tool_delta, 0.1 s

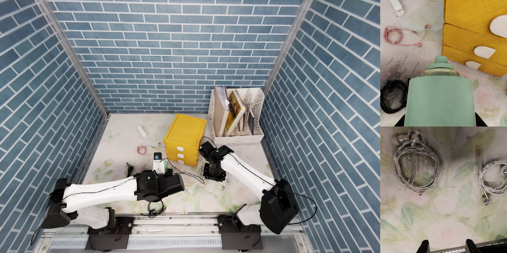R 130 780 309, 1 100 3, 98 -1 -21, 35. L -117 693 304, -4 67 74, 100 -2 8, 53. Camera 891, 1 77 64, 100 -2 0

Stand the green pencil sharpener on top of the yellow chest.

R500500500500500500499 L535504492493497506459
